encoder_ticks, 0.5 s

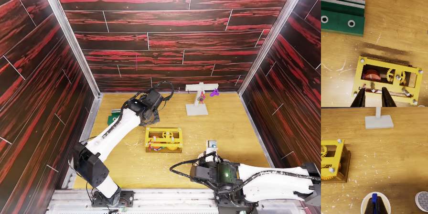R joints 80 61 43 -61 54 77, 163 -153 167, 82 -3 -58, -4 -100 0, 5. L joints -36 93 92 -67 -13 -45, 325 121 229, 45 -3 -89, 18 -98 12, 19. Camera -124 62 885, 63 0 -77, 0 -100 -1
2963,2742,2532,1355,2659,2922,5,1642,3102,3097,1290,1898,1540,19

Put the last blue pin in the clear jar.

2959,2740,2509,1380,2658,2914,0,1640,3099,3091,1296,1914,1590,19
